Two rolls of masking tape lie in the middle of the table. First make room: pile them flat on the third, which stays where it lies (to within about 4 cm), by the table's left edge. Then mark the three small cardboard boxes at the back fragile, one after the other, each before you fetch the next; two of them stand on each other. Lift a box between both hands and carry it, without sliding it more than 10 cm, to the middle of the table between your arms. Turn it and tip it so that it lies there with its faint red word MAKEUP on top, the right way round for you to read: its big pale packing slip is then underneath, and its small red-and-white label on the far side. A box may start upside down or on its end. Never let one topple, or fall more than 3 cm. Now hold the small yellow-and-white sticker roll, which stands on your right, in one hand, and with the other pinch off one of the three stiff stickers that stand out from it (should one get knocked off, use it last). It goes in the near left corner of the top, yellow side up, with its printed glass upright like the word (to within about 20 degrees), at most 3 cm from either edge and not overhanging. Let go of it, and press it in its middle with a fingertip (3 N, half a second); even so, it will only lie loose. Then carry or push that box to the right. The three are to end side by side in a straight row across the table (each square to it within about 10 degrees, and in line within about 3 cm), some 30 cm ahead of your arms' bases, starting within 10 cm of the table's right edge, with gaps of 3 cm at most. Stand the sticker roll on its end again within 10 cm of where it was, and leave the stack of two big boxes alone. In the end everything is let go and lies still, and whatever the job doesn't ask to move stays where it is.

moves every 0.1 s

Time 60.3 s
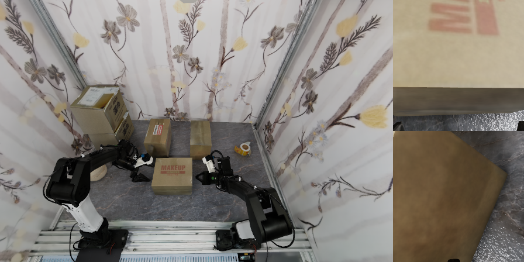C548 R508700346423557529564568536000 L446697349578562490499486401089

R500489504505499501500 L498500502
R500489505505499501500 L498500502
R500491504504499501500 L498501502
R500493504503499501500 L498502501
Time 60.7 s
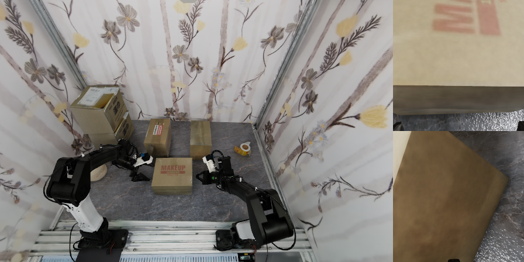C548 R508698346423556531564567538000 L445697349578562490499485401089

R500495503
R499496503
R499498501
hold
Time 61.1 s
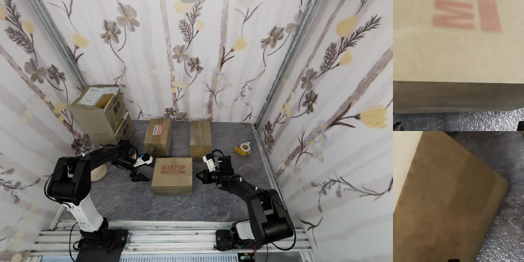C548 R508697347422555531563567539000 L445698349577562490499484401089

hold
hold
R508497502500500499540 L496496501500500500460
R517495503500500498540 L491493501500499500460
R529494509500501495525 L490484499502498499460
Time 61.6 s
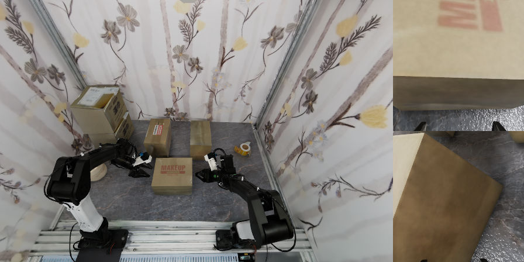C548 R511696349423555533564566539039 L443696350578562490500484401045

R535497512499501492500 L492478495504497499480
R526502507498499492500 L496478493504498499490
R527506506496498491500 L499472492507497498500
R530512506494498490500 L500472490506496498500
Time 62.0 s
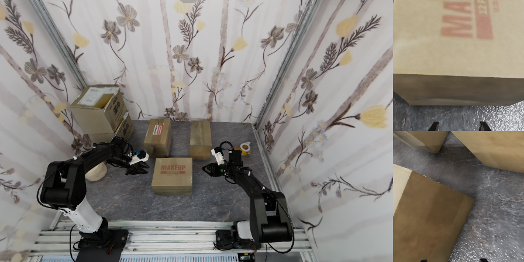C548 R521691355428559537570559540039 L441690350578562496503490401030

R535513510494500488500 L500471489506494497500
R538512512494500487500 L502467490506494497500
R538513512494500486500 L504466490506493496500
R540514513494501486500 L506465491505493496500
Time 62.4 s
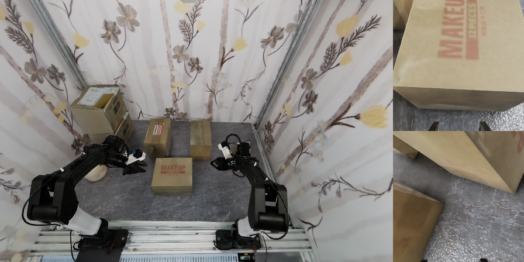C548 R533689363435566539576551540039 L441681347579561505508498400030

R541516512493501485500 L511467490503494496500
R541516512493501485500 L517468491501496496500
R540515513493501485500 L520470492500497496500
R541515512493501485500 L525471493499499496500
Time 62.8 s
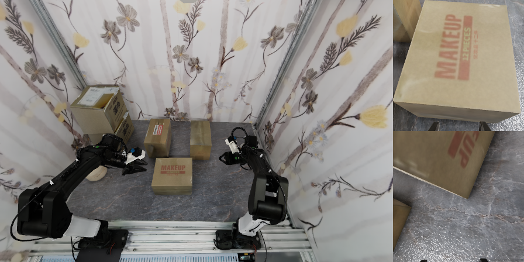C548 R546688371445573541583541538039 L445673344580559508511498401030

R541515512492501486500 L527469496500500495500
R541515513492502486500 L529469498500500495500
R541515513492502486500 L530470498500501495500
R541516512492502486500 L530469497499501495500
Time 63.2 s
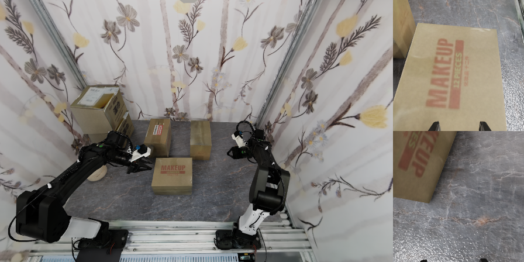C548 R559687378456579542588530536039 L453666343582557504509494401030

R541516512492502486500 L530469497499502496500
R542516512492502486500 L529471497499502496500
R542516513492503487500 L528474497498503496500
R541516513492503487500 L526479497496503496500
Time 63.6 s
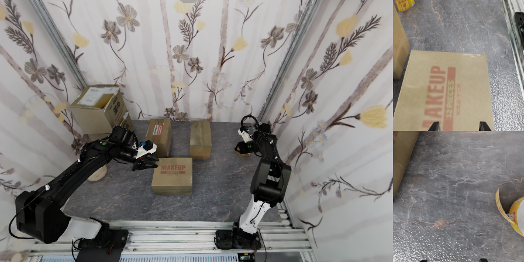C548 R571686386468584544592518534039 L462658342584555500505493400030

R541516513491503487500 L526480496496504496500
R541517512491503487500 L525479494496505497500
R536518509491502489500 L521480493496505497500
R532519505491502491500 L519482493496505497500
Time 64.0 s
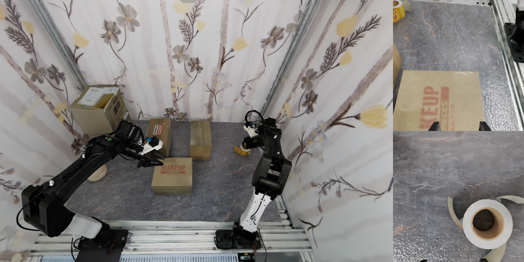C548 R583684393479587544594507532039 L469653341585553494500490401030

R527520502491502492500 L515485493496504497500
R523519501491502493500 L514487493497504498500
R519519500492502494500 L513488493498504498500
R514520497492502496500 L510491494499503498500
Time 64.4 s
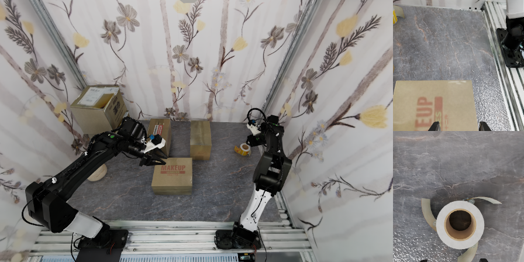C548 R589684396485589544595501531039 L472650340585552490496487401030

R512521496492502497500 L509492495499502498500
R512520497492502497500 L508492496499502498500
R513519499492503497500 L509491496499502498500
R513519499493503497500 L510490496499503498500
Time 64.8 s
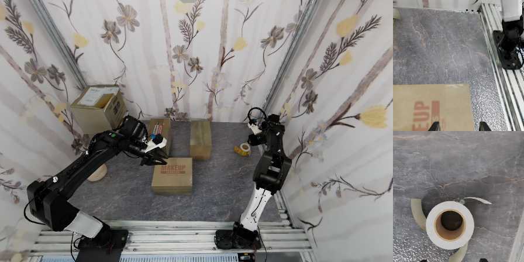C548 R592684398488589544595498531039 L473649339585551488494486401030

R512520498492502498500 L510491495499503498500
R512521497492502498500 L510491495499503498500
R510521496492502498500 L508493495
R507521494492502499500 L506494496
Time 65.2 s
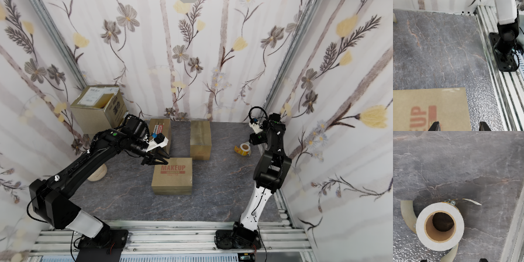C548 R594684399490590543595496530039 L475647339585551485492485402030

R505521493493502499500 L505495497
R505520494493502499500 L505495498
R505521494493502500500 L505495498
R505520494493502500500 L505495498
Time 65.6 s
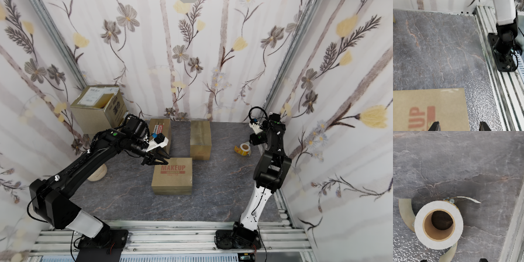C548 R594685398490590542595496530039 L475647338585550485492484402030

R504518495494502500500 L504496498
R502513496496501500500 L503496500
R501505497 L502497501
R500501498 L501497501
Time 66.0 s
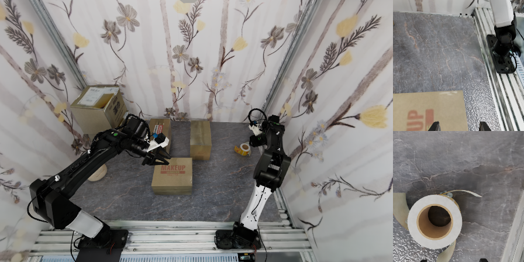C548 R595688398491592538596497529039 L476647338585550484491484402030

R499501498 L500498500
R499501498
R499501498
hold
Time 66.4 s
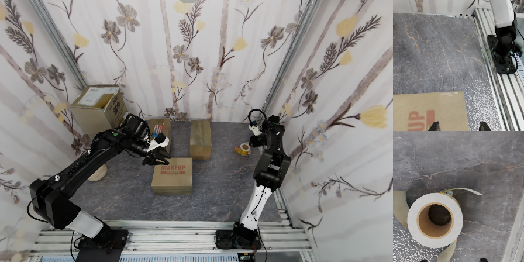C548 R595689397491592538596498529039 L476646338585549484491484402030

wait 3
R499498501
R499498501
R499505503
R498513506
R497523511500501500500
R497528515
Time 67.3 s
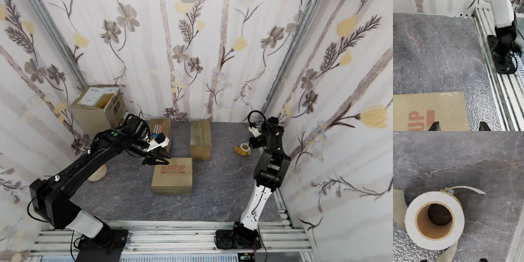C548 R595692397491592537596498529039 L476646338585549484491484402030

R498526515
R496527514
R496524513
R497522513
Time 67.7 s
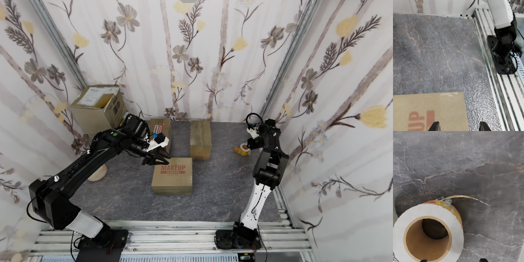C548 R595698400490592537596498529039 L476646338586549485491485402030

R497518511
R497517510
R497516509
R497516509
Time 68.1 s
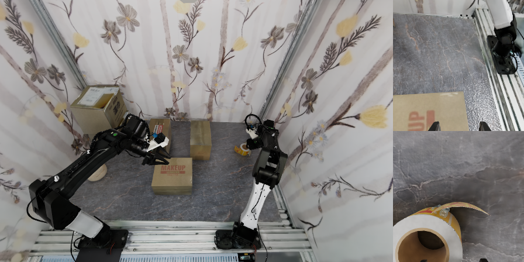C548 R595701401491592538596498528039 L476646338586549485491485402030

R497517508
R496517507
R496517508
R496515507
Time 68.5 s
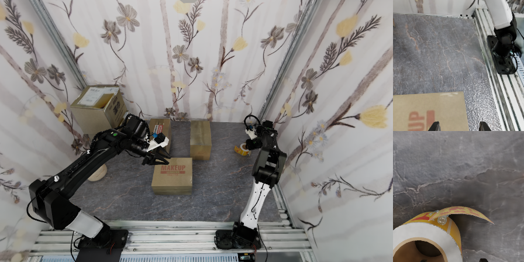C548 R594703402491592538596498528039 L476646338586549485491485402030

R497513506
R497511505
R497509504
R497510504
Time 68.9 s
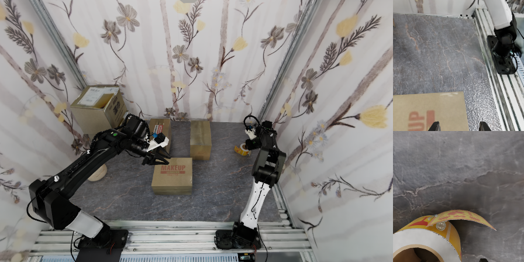C548 R594705403491592538596498528039 L476646338586549485491485402030

R497509503
R499506502
R500502501
hold
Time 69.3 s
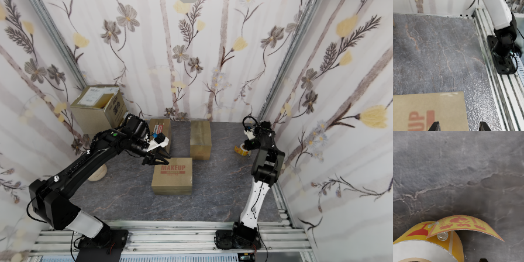C548 R594707404491592538596498528039 L476646338586549485491485402030

hold
R501499500500500500460
R500499500500500500460
R500499499500500500482
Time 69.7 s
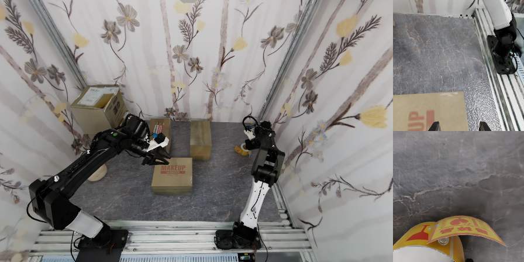C548 R594706404491592538596497528019 L476646338586549485491485402030

R500500498500500500481
R499500498500500500481
R499491498 L501501500
R499481498 L502502500
R499467497 L503502500
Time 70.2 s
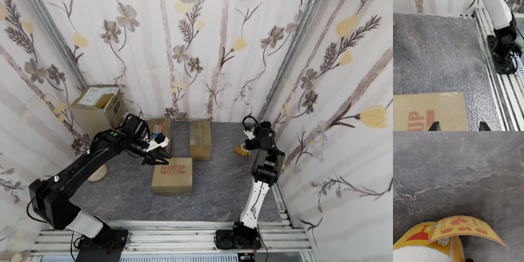C548 R594706404491593537596498528019 L476646338586549485491485402030

R498452497 L504503500
R498453500 L504503500
R489455491502496502490 L504503500
R479457481501492504490 L504503501
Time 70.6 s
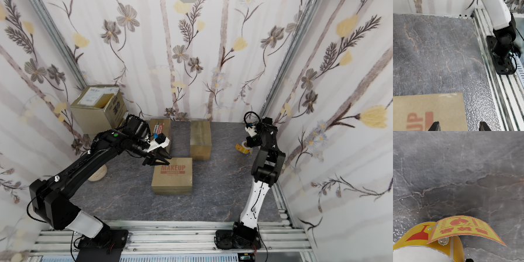C548 R593700403490593535596500528019 L476646338586549484491484402030

R472452477502489506490 L505503501
R464449475505485507490 L505504501
R458454472506483509490 L505504501
R455462469505482510490 L505504502
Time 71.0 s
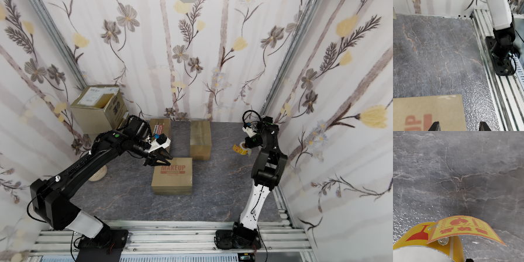C548 R585692395481593532592505538019 L478647337586549483490484402030

R455468469505481510490 L505504502
R455471470505481510490 L505504502
R455472470505481510490 L505505502
R455470470506481511490 L504505502
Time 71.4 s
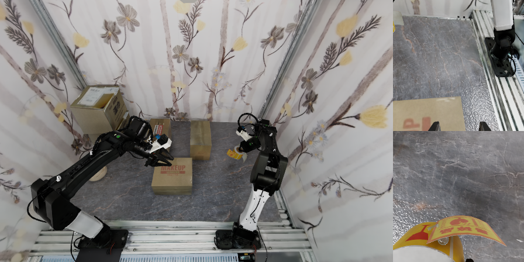C548 R573690386469591527584513552019 L479647337586548483490484402030

R455469469507480511490 L504505503
R456469468507481511490 L504505503
R456468467508480510490 L505505503
R456467467508480510490 L505505503
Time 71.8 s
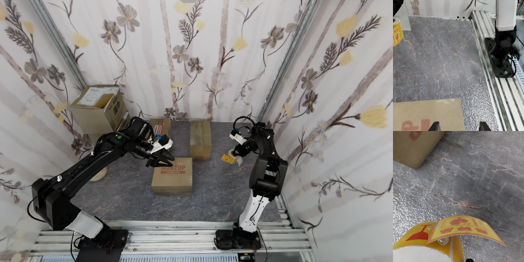C548 R562687378458588523573518566019 L480648337586548483489483402030

R456467466508480510490 L505505503
R457465466509481510490 L504505503502498501500
R458464465509481510490 L504505503502498501500
R460463466509481509490 L504505503502498501500
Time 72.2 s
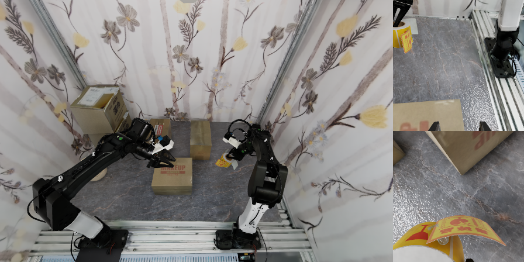C548 R551681370450584519560518578019 L481649336586548483490483402030

R458462468509482510490 L504503504502498501500
R456464468508484510490 L504503503502498501500
R455465468508485511490 L504504503502498501500
R454466471507487512490 L504504503
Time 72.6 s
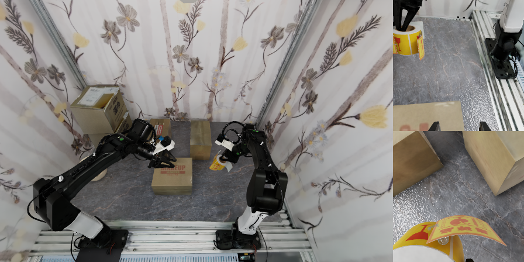C548 R539675362443581515546516588019 L482649336586548483490483402030

R453466475506488513490 L504504503
R454468477504490513490 L504503504502498501500
R453470479503491514490 L504504503
R456471481502494514490 L504504504
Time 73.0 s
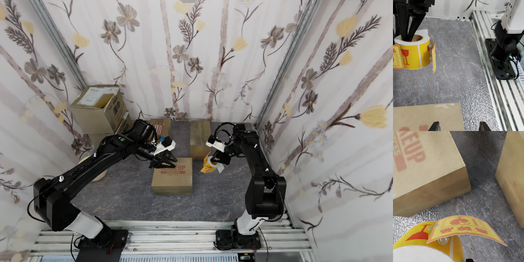C548 R526670357436576510534517593019 L483649336586548483490483402030

R462472485502496514490 L504504503
R467473488503497513490 L503504504
R472474490503497512490 L503504504
R475475490503497511490 L503504504
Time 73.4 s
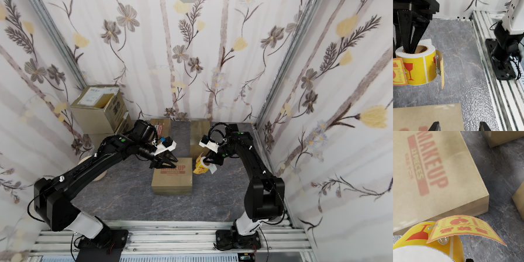C548 R517668355431572507529520594019 L483650336586548483490483402030

R478476491503498510490 L503504504
R484477492503499509490 L503504503
R486478492503499509490 L503505504
R487478492503498509490 L503505504
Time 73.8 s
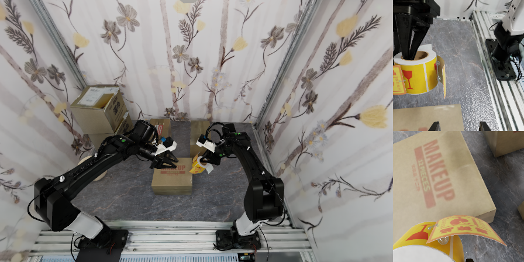C548 R513667355428569506528520594019 L484650336586548483490483402030

R486479491503498508490 L503505504
R486478490503497508490 L503505504
R486478490503497508490 L503505504
R488479491503498508490 L502504504
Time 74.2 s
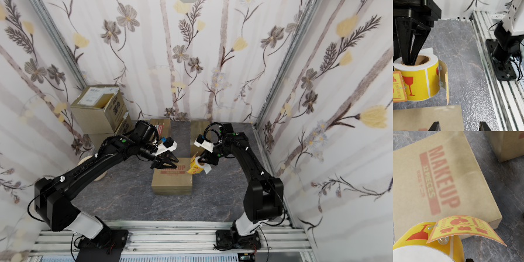C548 R510666354427568505527521594019 L484650336586548483490484402030

R491479492503498508490 L502504504
R493480493503499507490 L501504503
R494480493503499507490 L501502502
R494480493503498507490 L501501501
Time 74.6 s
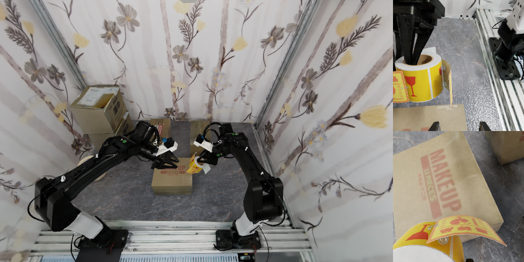C548 R509666354426567505527522594019 L484651337586549485491485402030

R494481492504498506490
R495483493503498505490
R497489495502499504490
R498496498
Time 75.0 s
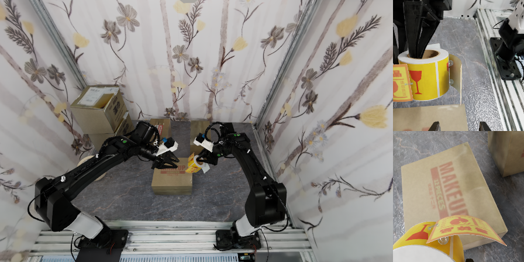C548 R508661352423563507524520595019 L484651337586549485492485402030

hold
R501502500
R501502501
R501502501
R501502501
R501502501
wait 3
L508503498501500501500
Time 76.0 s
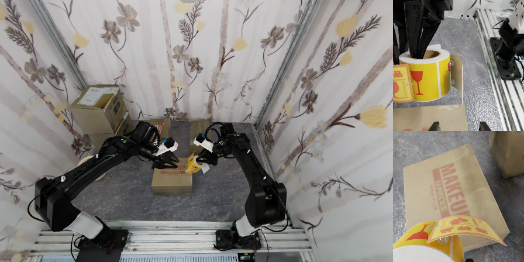C548 R508661352422563506524520595019 L485651337586550485492485402030

L516506496501500502500
L522510496
L522512498501499503500
L519515503500498503500
